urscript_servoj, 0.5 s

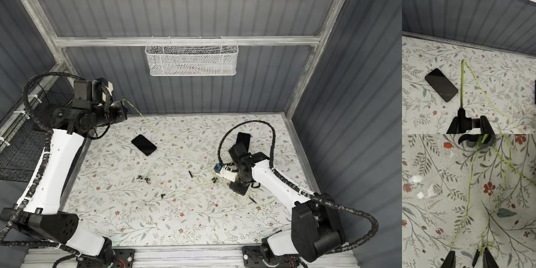R joints 21 81 55 -56 -1 -38, 241 -205 87, 12 8 -99, 86 -51 6, 26. L joints -10 91 110 -58 1 -20, 415 226 369, 76 -16 -63, 3 -96 28, 19. Camera -121 -57 882, 64 0 -77, -2 -100 -1
servoj([0.3648, 1.4089, 0.9613, -0.9687, -0.0203, -0.6609]) # right
rq_move(185) # right
servoj([-0.1811, 1.5803, 1.9229, -1.0174, 0.0161, -0.3553]) # left
rq_move(202) # left

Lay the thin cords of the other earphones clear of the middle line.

servoj([0.4358, 1.5145, 1.0416, -0.9254, -0.0714, -0.5123]) # right
rq_move(186) # right
rq_move(212) # left
